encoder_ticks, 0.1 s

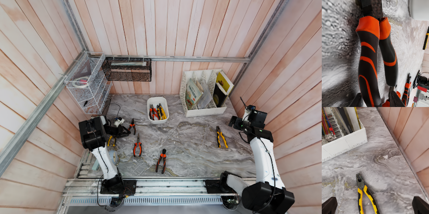R joints -19 62 58 -39 2 2, 303 -417 225, 68 -27 -68, -37 -93 0, 89. L joints 22 120 72 -61 52 28, 331 298 27, 11 -80 -59, 2 -59 81, 30. Camera -121 73 892, 63 -1 -78, -1 -100 1
1828,2752,2713,1609,2073,2066,89,2302,3418,2869,1356,2643,2368,30

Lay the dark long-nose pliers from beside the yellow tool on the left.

1828,2752,2713,1609,2073,2066,90,2308,3408,2871,1355,2674,2376,31
